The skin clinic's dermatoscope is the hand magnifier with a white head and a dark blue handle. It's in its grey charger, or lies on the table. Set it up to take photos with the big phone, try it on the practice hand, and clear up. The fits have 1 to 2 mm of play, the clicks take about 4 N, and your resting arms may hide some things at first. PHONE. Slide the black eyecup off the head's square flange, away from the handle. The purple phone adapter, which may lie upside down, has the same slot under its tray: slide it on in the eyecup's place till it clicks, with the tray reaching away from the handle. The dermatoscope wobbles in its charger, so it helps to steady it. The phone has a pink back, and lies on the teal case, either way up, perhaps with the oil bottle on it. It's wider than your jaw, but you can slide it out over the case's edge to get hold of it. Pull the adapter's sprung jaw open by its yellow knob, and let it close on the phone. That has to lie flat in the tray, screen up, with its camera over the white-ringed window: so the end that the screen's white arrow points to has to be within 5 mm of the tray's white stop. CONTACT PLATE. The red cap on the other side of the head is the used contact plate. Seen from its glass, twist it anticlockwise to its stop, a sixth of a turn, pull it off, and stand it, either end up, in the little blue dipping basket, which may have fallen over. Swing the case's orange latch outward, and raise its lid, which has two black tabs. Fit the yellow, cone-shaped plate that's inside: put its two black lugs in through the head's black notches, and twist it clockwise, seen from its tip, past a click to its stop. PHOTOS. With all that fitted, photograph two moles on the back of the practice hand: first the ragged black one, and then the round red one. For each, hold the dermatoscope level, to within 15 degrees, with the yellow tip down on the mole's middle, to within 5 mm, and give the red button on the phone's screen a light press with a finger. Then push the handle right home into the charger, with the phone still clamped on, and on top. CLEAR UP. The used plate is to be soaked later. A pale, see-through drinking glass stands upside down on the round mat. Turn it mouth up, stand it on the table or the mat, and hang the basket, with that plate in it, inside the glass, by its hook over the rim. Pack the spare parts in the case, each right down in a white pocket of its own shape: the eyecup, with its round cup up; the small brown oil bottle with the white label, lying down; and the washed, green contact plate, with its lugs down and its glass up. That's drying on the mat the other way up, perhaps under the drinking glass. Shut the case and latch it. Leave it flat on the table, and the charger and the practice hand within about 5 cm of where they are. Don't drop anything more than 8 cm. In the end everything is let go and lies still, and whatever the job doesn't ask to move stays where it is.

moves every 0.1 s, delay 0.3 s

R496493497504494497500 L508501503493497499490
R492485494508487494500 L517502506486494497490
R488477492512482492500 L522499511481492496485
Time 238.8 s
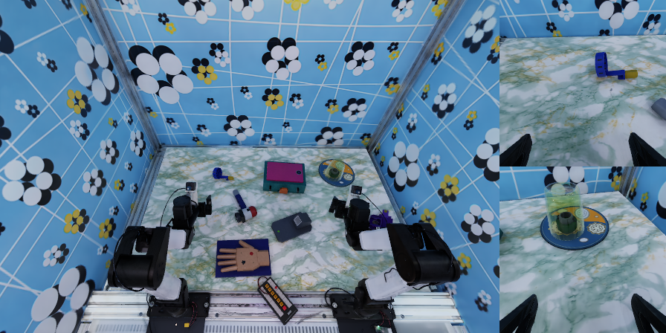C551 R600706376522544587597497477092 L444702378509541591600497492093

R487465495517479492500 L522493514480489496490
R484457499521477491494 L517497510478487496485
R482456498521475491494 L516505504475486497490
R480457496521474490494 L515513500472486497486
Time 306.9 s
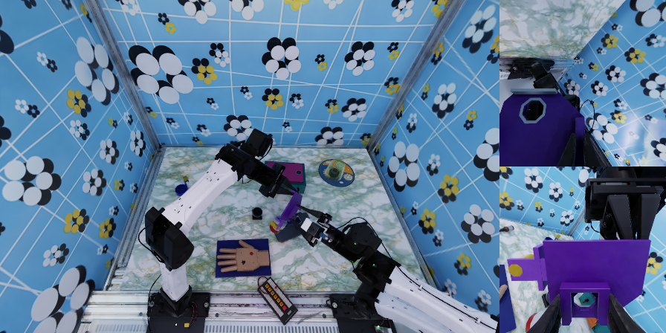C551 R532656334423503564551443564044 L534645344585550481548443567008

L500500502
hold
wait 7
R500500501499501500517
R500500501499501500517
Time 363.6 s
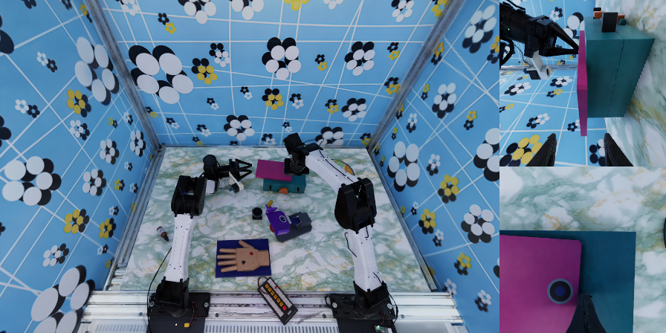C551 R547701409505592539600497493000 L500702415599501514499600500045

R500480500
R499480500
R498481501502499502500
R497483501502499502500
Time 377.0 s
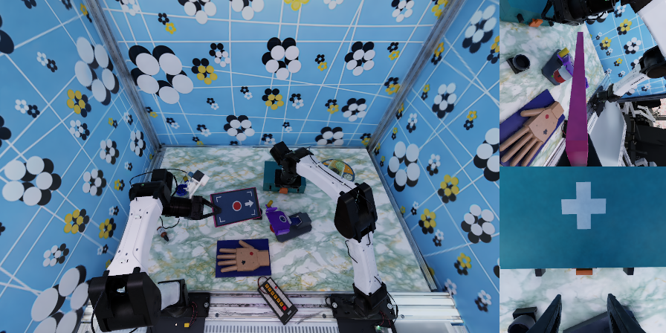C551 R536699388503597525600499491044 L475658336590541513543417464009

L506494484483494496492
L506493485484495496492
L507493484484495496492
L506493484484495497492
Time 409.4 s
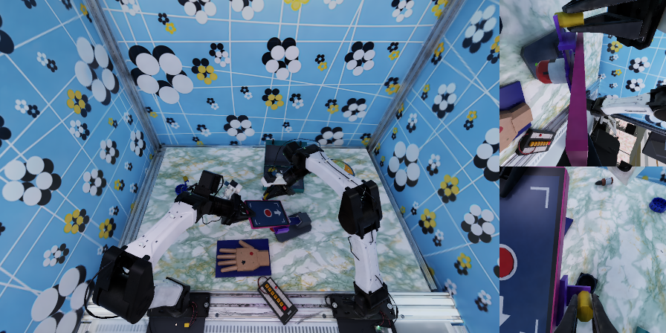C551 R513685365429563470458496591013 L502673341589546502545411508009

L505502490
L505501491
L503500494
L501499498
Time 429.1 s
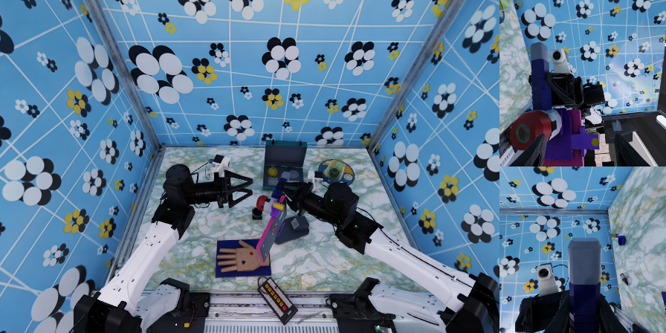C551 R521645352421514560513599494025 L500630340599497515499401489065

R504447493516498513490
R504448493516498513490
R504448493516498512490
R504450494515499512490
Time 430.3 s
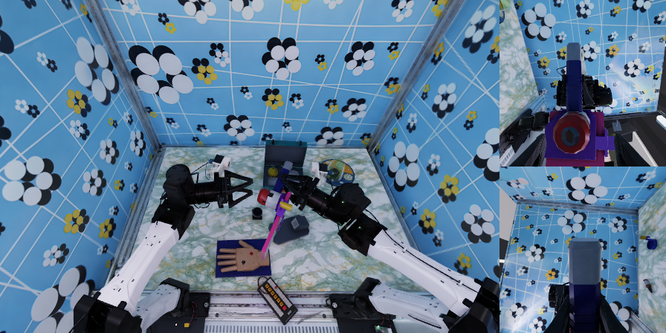C551 R520631349419494558501599511025 L500630340599497515499401489065

R500503501
R500503501
R500503502
R501503502
R500503502
R500503501
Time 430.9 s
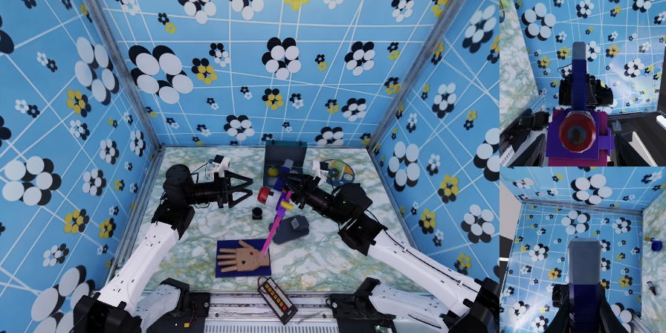C551 R521629349419492558499599513025 L499630340599497515499401489065

R499503501
R500503501
R500503501
R499503500 L508502498500499499500
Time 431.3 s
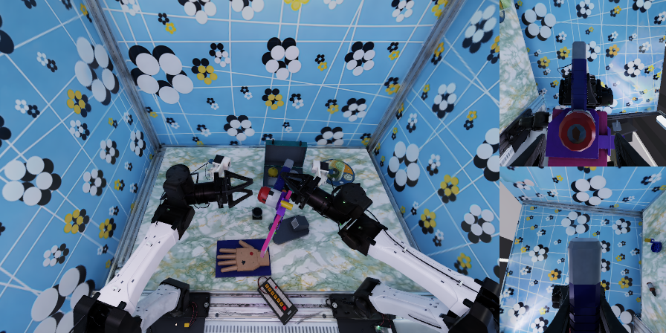C551 R521629350419492558500599513025 L499630340599497515499401489065

R499502500 L513503496500498498500
R499502500 L516504496500497497500
R500502501 L514502499502496496500
R499502500 L510498502503495496500
R499502500 L508496502504496497500
L508494501504496497500
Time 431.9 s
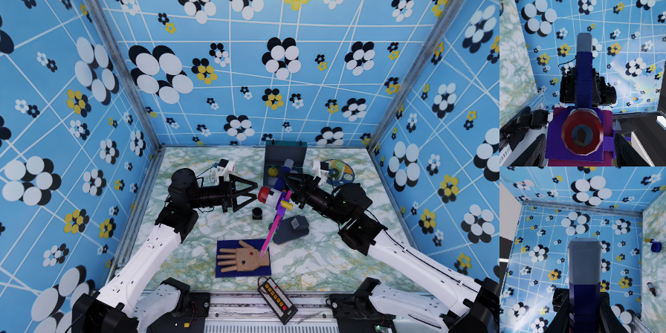C551 R521630350419492559500599513025 L503632338599497514499400492065

L508494500503497497500
L508495500503497498500
L506495501503497498500
L504495502503497498500
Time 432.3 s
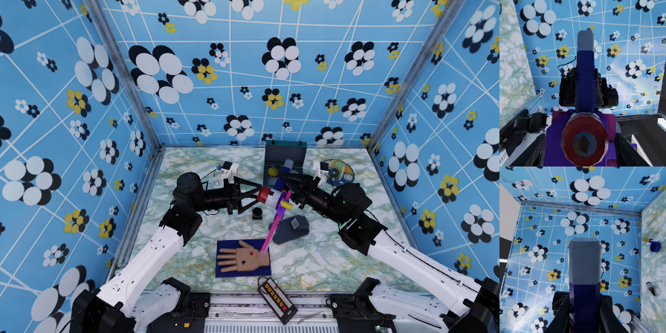C551 R521630350419493559500599512025 L506633337599496516498400491065

L502495502503498498500
L500495502503498498500
L500495502503499498500
L500495502503499498500
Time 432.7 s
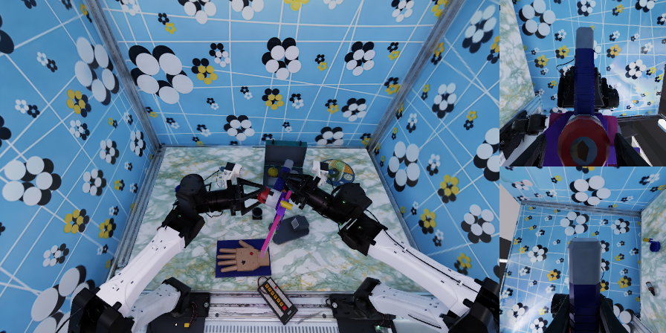C551 R521630350419493559500599512025 L508633337598496517497400491065

L500496501503499498500
L500497502503499499460
L501498501502499499460
L501498501501499500460
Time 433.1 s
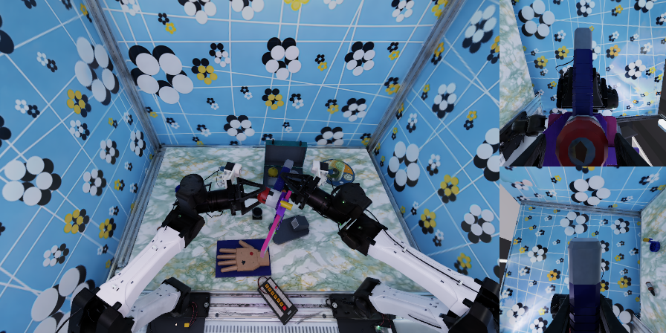C551 R521630350419493559500599512025 L508633337598495517497401490065

L501499501501499500460
L500499500501500500460
L500500500500500500460
hold
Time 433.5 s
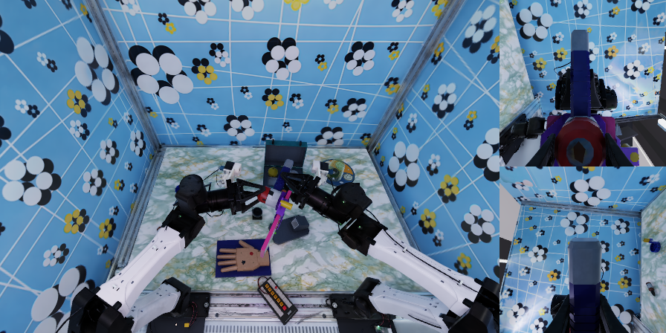C551 R521630350419493559500599512025 L508632337598494518496401489046

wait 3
L500500500493500503490
L500500500486499507490
L500501500479499510490
L500501500475499512490
L500502499473499512490
R500502500 L500504500471499512490
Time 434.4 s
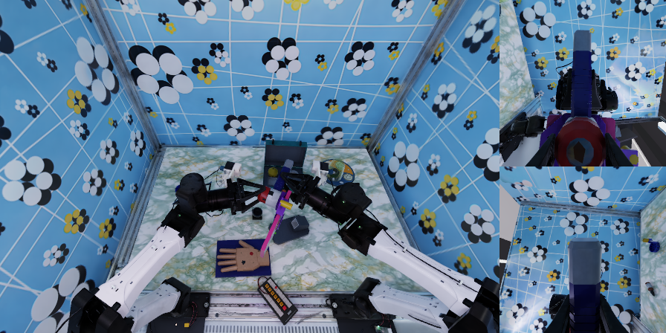C551 R521630350419493559500599512025 L508632337598498519499400494046

R500504500 L499506499470499513490
R499504499 L499506499469499513490
R499504499 L498506497469498513490
R499504499 L498506497469498513490
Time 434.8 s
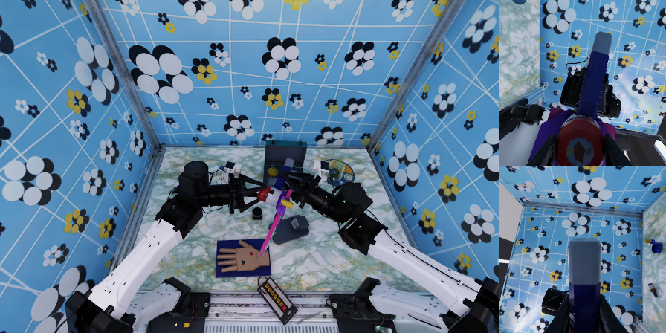C551 R521629350420492559499599513025 L508631338598512518509402515046

R499504498 L498506496469498513490
R499504499 L497506496469498513490
R498504498 L497506495469498512490
R498504498 L497506495469498512490
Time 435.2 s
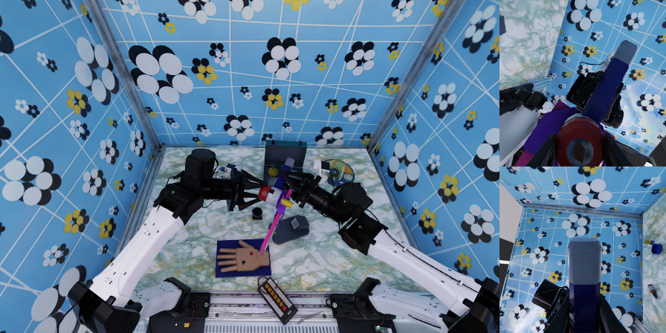C551 R521629350420492560499599513025 L509632338595528514521410539046

R498504498 L496506495468497513490
R498504498 L496505494468497513490
R498504498 L496505494475497509490
R498503498 L496505494483498506490
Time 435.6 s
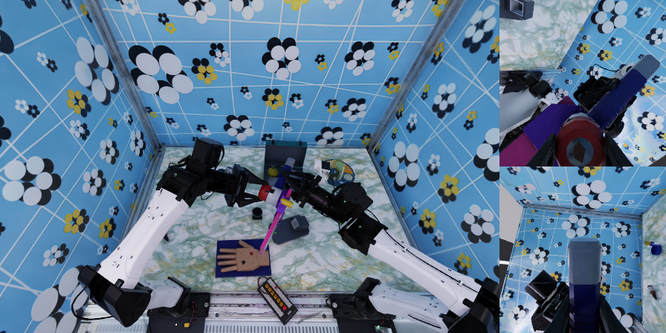C551 R522629351421492560500599513025 L508632338591542507530425559046

R498503498 L497504495488498503490
R499501499 L497501496491499502490
L494500499493499501490
L491499501494499501490
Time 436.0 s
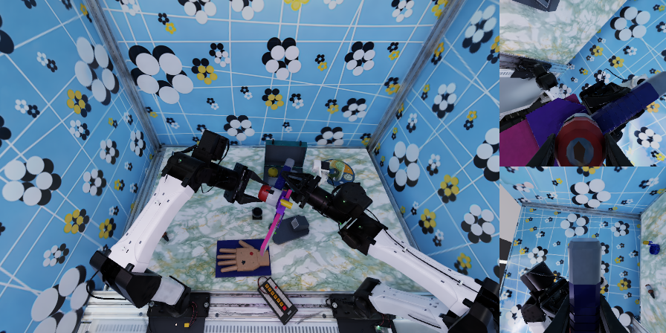C551 R521630350420493560501599513025 L508633337587550500535440572046

L490499501495500500490
L491499501495500500490
L492499501496501499490
L492498500497501499490
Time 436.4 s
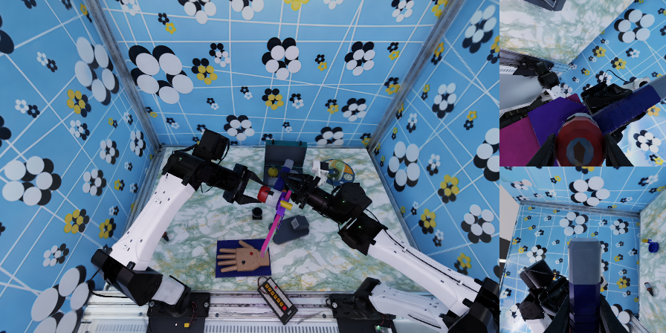C551 R521630350419493559501599513025 L507634337586551499535443574046

R501498501 L491498500496501498490
R502498502 L491497497496502498490
R502498503 L494497495495503498490
R502498502 L498497492495503498490
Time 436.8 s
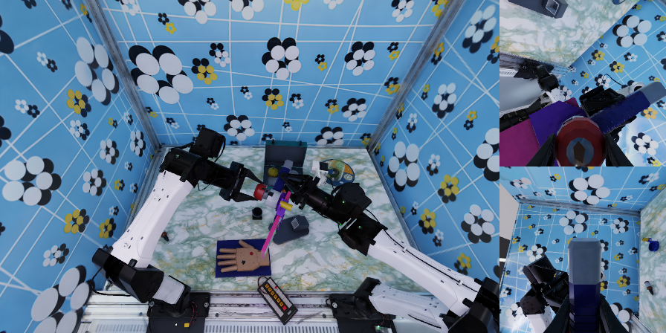C551 R520630349419493558501599512025 L505634340585552501534443575046

R502498502 L500497491494503497490
R502498502 L500497491494503497490
R502498502 L500496491494503497490
R502498502 L500497492495503497490
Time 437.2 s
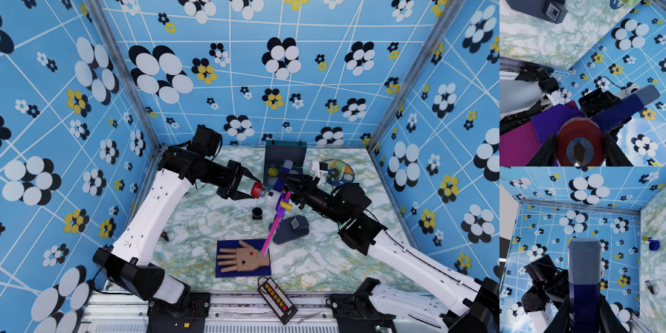C551 R520630349419493558501599512025 L503634341585553502534443574046

R502498501 L500497495497502498490
R501498501 L500498497
R501498501
hold
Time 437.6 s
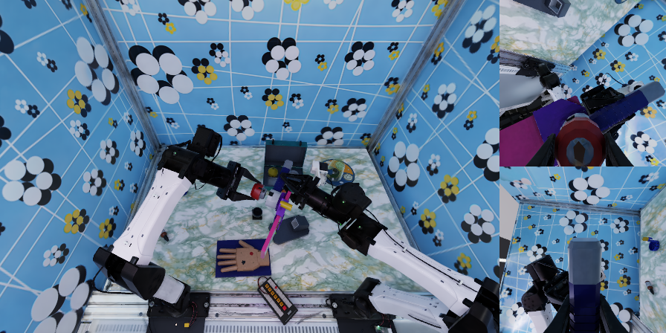C551 R520630350419493558501599512025 L503634339586551498535445576046

hold
hold
L487504508505500501490
L474507515509500503490
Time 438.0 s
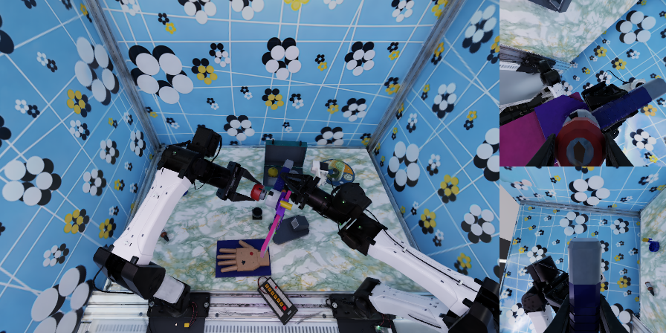C551 R521630350419493559500599512025 L503633338586551496535446576046

L475507515509500503490
L477512512514502505490
L479517510519504506490
L475523514524504509490
L469529517527503512490
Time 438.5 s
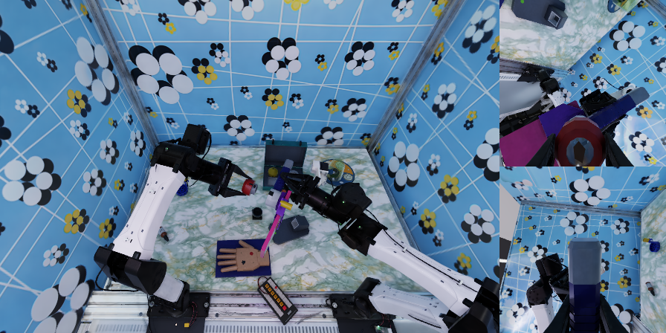C551 R521630350419493559500599512025 L496634344585552502534441573046

L467529520530504514490
L465528521531504515490
L475521516524504512490
L474522516524504513490
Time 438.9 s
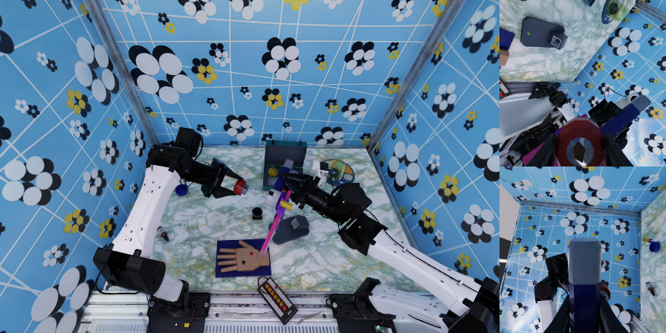C551 R521630350419493559500599512025 L490640347583555507538433563046

L472524517524505515490
L474522515521503514490
L471523516521503515490
L470524517522504516490
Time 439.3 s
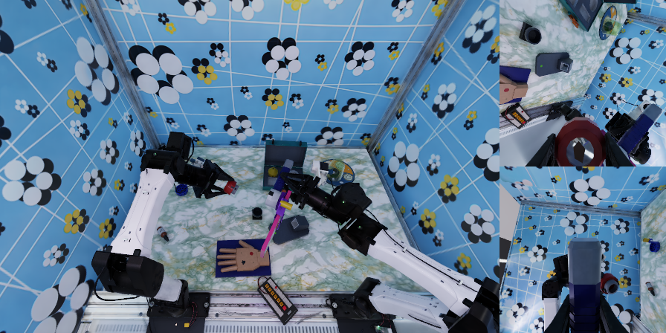C551 R521630350419493559500599512025 L481647353578560518548424544046

L471522515520504515490
L469524517520504516490
L467526518521505518490
L468526517519504517490
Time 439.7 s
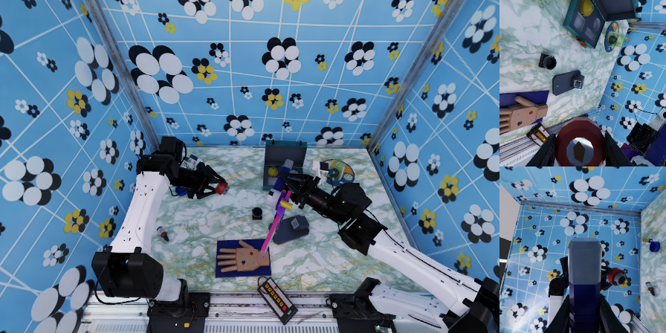C551 R521630350419493559500599512025 L473654357572564526557424531046

L467526518519505518490
L466526519519506519490
L466526518518505519490
L464530519517505520490
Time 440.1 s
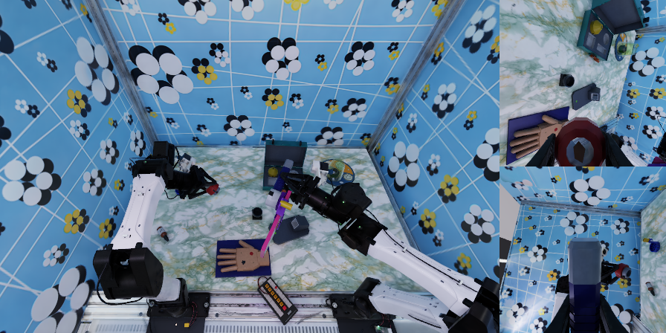C551 R521630350419493559500599512025 L464661362566568533566427518046

L463532521516506521490
L463532522515506520490
L462534523514506521490
L461535522513506521490
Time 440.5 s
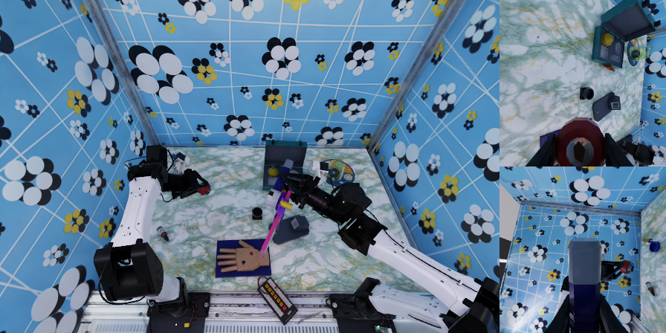C551 R521630350419493559500599512025 L455667366559570540575435504046

L461534522513506522490
L460534522512506522490
L460534523511506523490
L459534523511506523490
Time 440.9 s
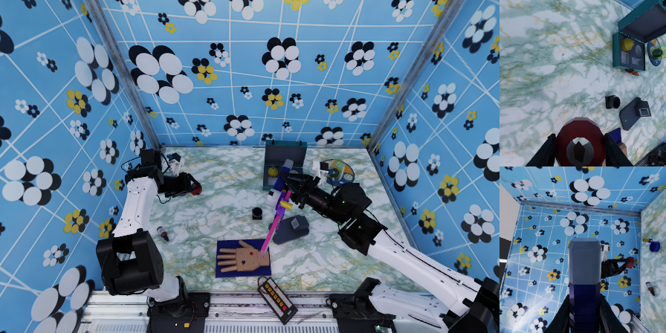C551 R521630350419493559500599512025 L445675371551574545584446493046

L469526517508504519490
L469526516508504519490
L467527518508505520490
L463531520507505520490
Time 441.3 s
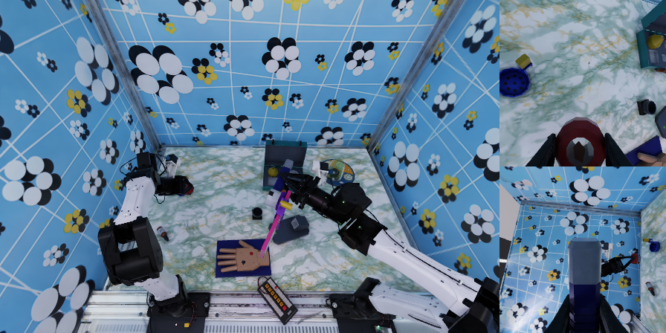C551 R521630350419493559500599512025 L435684377542577548591461484046

L468528516505503518490
L472524514505503517490
L475518513505503516490
L475518513505502515490
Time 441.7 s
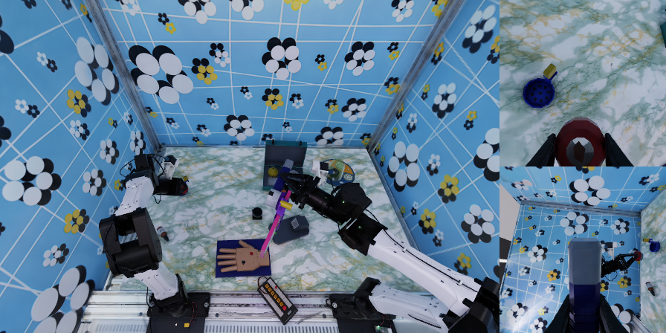C551 R521630350419493559500599512025 L427691381535579550594474477046

L476518511503501513490
L479515510503501512490
L482512508503500511490
L483509508503500510490
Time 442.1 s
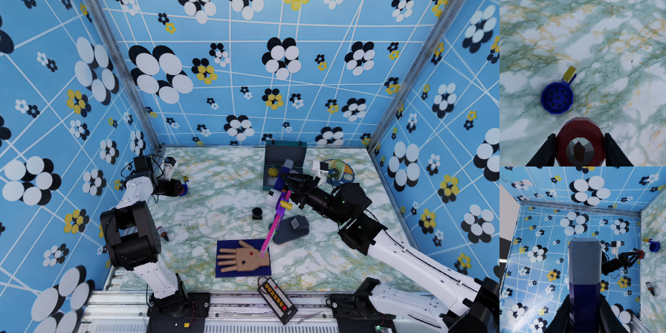C551 R521630350419493559500599512025 L422696385529581552595483472046

L484508508503500510490
L483509508503499510490
L484509508503499509490
L485506507503499509490
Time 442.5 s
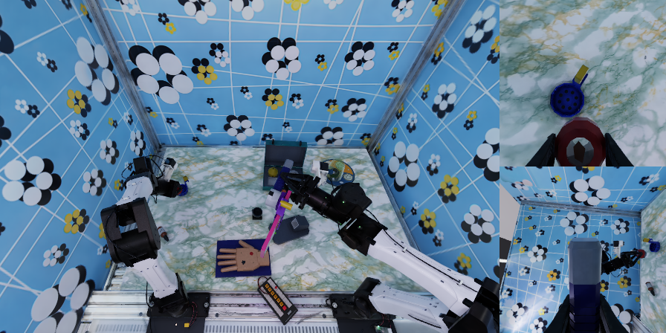C551 R521630350419493559500599512025 L419699386526581552595489470046

L487505505502498507490
L489504504501498507490
L490503504501498506490
L491503504501498506490
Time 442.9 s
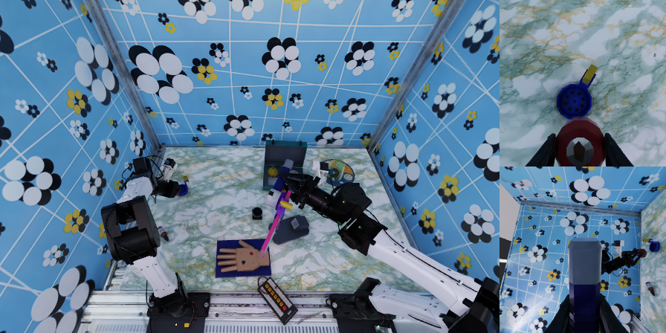C551 R521630350419493559500599512025 L417701387524581553595492469046

L491502504502498506490
L492501503502498505490
L495502502501499503490
L498503499
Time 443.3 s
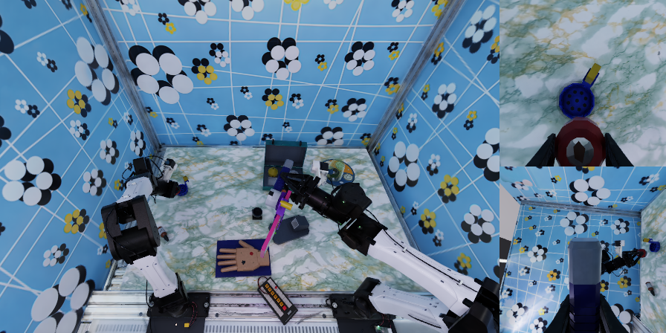C551 R521630350419493559500599512025 L416701388522582553595494469046

L500503498
L501503497
L502503497
L501502498
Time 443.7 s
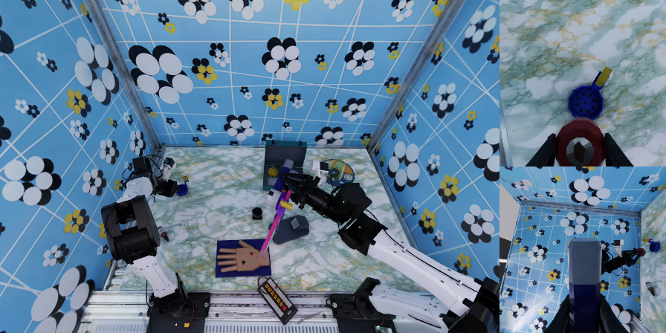C551 R521630350419493559500599512025 L414701389519582555595499470046

hold
hold
hold
L505506510500501499490
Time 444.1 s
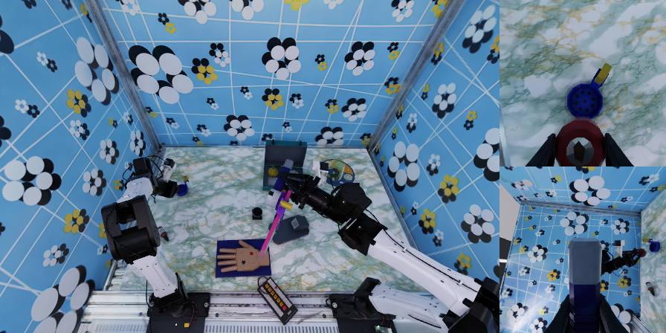C551 R521630350419493559500599512025 L415702388519582554595498470046

L510512520500503499490
L509511520
L510506525502503499490
L509499527505502500490
L507495527506502501490
L506497521505501500490
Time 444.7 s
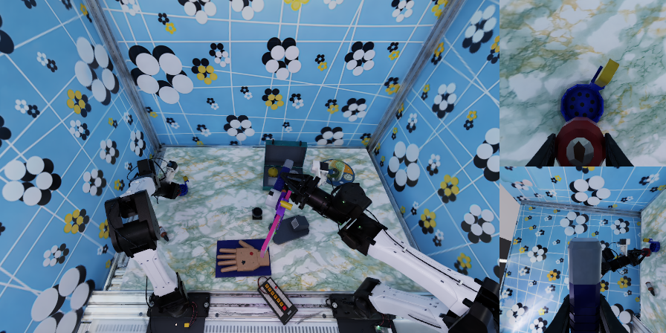C551 R521630350419493559500599512025 L416709390521584550595495468046

L504500514
L503504510
L503508508
L504510506
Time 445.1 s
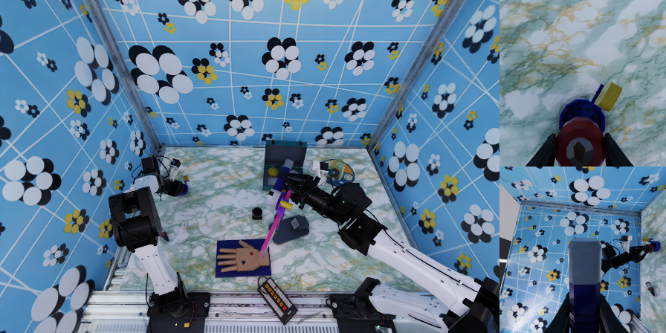C551 R521630350419493559500599512025 L417710395521582553594497466046

L504514503
L505514500
L505517498497500498490
L506520496496500498490
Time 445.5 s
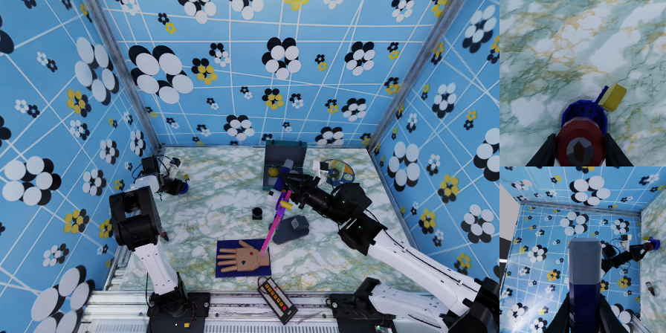C551 R521630350419493559500599512025 L417709397521580556594500466046

L506522495495499498490
L506522493494499498490
L507522492493499498490
L507522490493499497490
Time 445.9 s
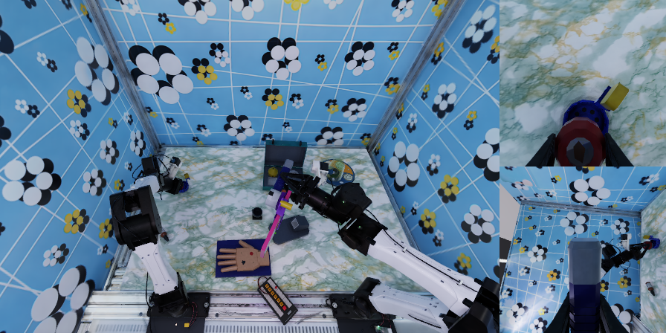C551 R521630350419493559500599512025 L416709399520579558594501466046

L507522490492499497490
L507522490492499497515
L507522489492499497515
L507522489492500498514
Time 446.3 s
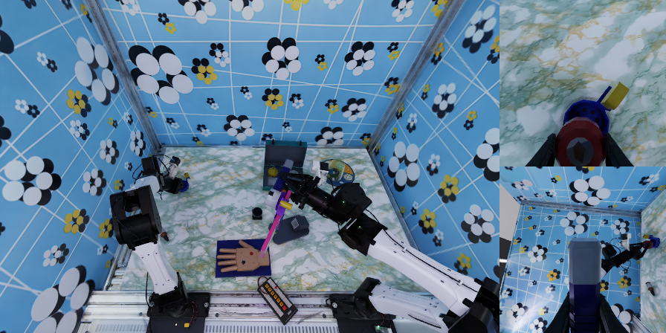C551 R521630350419493559500599512025 L416709400520578559594502466046

L505508494496500499500
L500487504
L498482508505500501500
L498483508505500501500
